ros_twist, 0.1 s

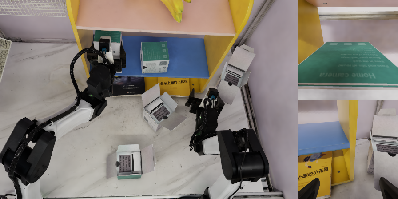R 422 -325 102, 96 -23 -19, -24 -97 -2, 94. L 529 60 270, 100 -4 5, -4 -100 -2, 81. Camera -4 -15 950, 42 -8 -90, -3 -100 8

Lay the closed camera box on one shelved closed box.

right_twist: {linear: {x: 0.000, y: 0.000, z: 0.000}, angular: {x: 0.00, y: 0.00, z: 0.00}}
right_gripper: {position: 0.094}
left_twist: {linear: {x: 0.000, y: 0.000, z: 0.000}, angular: {x: 0.00, y: 0.00, z: 0.00}}
left_gripper: {position: 0.068}
